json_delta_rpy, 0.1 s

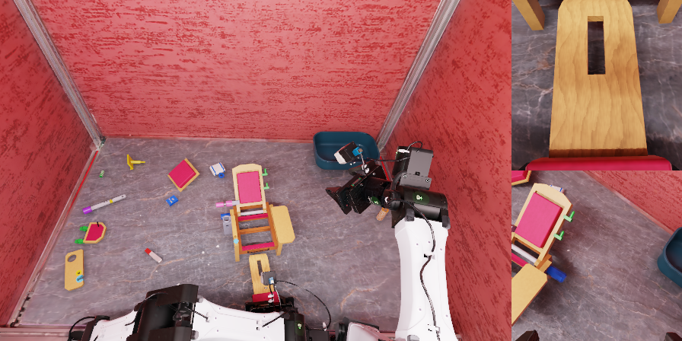R 316 -275 304, 68 43 -60, 63 -76 18, 72. L 110 -99 39, 69 14 -71, 15 -99 -5, 71. Camera -117 -55 872, 63 -1 -78, 1 -100 2

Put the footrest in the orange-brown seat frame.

{"right": {"grip": 0.82}, "left": {"grip": 0.68}}
